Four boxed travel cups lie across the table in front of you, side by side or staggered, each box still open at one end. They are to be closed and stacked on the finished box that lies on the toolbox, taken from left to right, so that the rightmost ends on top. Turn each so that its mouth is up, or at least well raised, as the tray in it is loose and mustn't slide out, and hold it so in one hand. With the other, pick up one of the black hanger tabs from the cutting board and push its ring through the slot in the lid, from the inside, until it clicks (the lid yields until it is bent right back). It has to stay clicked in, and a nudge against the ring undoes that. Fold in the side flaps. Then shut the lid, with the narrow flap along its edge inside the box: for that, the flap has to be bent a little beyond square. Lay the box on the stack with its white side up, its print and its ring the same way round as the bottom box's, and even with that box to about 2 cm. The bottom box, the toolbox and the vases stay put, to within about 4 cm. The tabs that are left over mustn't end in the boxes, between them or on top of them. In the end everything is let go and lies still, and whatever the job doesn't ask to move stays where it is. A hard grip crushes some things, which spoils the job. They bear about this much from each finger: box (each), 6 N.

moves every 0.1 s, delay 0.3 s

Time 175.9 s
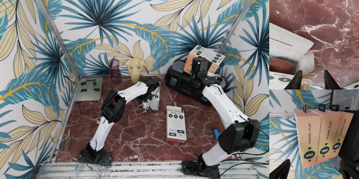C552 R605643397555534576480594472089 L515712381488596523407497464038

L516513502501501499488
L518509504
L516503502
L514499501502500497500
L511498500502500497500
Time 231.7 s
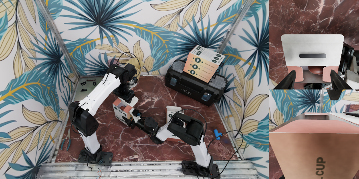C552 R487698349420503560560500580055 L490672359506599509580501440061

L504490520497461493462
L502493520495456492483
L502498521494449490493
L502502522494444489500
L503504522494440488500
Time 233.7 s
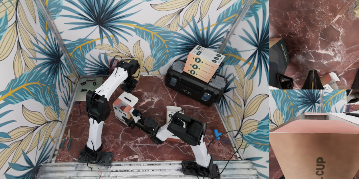C552 R487698349420503560560500580055 L497685383509599511563486576001

L487476488503499498500
L488476488503500498500
L487480486
L487484486
L486486484500500499500
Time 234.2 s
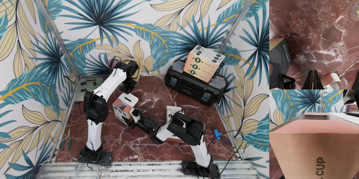C552 R487698349420503560560500580055 L495684381509599512562485577001

L485487483500500499500
L484489481502500498500
L485490482503500496500
L490491488504501496500
L495490495503501497500
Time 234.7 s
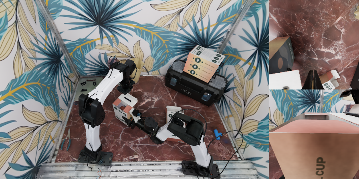C552 R487698349420503560560500580055 L491680377510599514562483577001

R501500502 L497494497
R501500503 L498496498
R501500503 L498496498
R501500502 L498496498
L498496498
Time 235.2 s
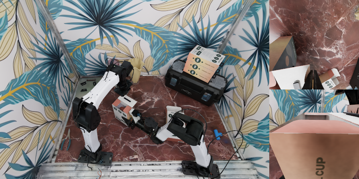C552 R486698349419503559559500581055 L489678374512598517561480577001

L498496498
R501500502 L498497498
R501500502 L498497498
L499498498
hold
hold
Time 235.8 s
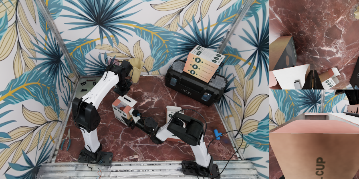C552 R486698349419503559559500581055 L489678373513598517561479576001

hold
hold
hold
hold
hold
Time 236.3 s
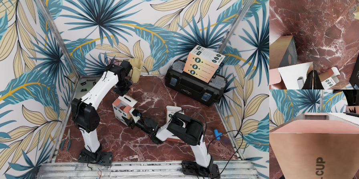C552 R486698349420502560560501580055 L488677373513598517561479576001

hold
L503501507497501496500
L506501515495503493500
L508502521493505488500
L511506524492506485500
L510512519492508480500
L508516514493509477500
L507517512494509474500
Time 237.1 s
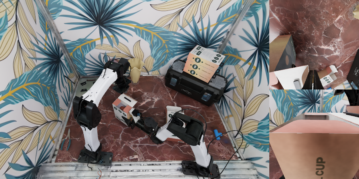C552 R486698349420502560560501580055 L488677377519597512560478577001

L507521512494509472500
L509520514496510471500
L510521514496510471500
L511518505497508471500
L511516495497507471500
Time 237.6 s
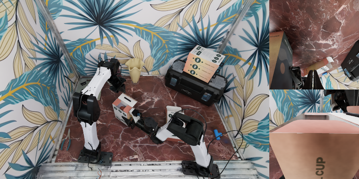C552 R486698349420502560560500580055 L486683380543590500558472577001

L511513488498505470500
L511506488500504470500
L510495493503503474500
L509485497506502478500
L508473501507502484500
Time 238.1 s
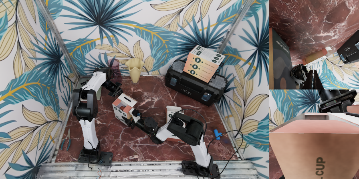C552 R486698349420502560560500580055 L486693377568573488552464577001

L506467500506501489500
L504462500505501493500
L502459500505500495500
L500459498505499498500
L498461494505499501500
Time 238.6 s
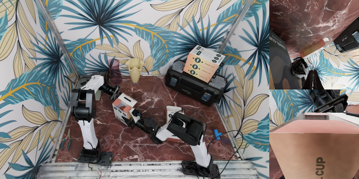C552 R486698349420502560560500580055 L487691374579560487547456577001

L497464490505498505500
L495468488504498508500
L493473484504497512500
L490479483504496515500
L489484482505496516500
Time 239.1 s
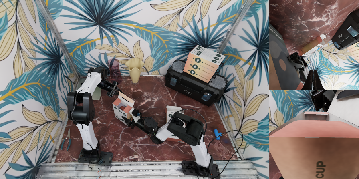C552 R486698349420502560560500580055 L485680373577563492547452574001

L488488482505496517500
L488495482503496517500
L487500483502496518500
L488504485500497517500
L488505486500497516500
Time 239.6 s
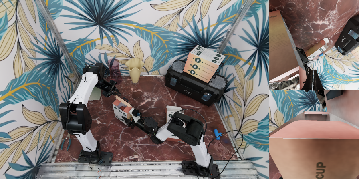C552 R486698349420502560560500580055 L481672366564576500553455572001

L489507488499498515500
L490509489498499513500
L492510491498499511500
L493510493498499509500
L496510495499499507500
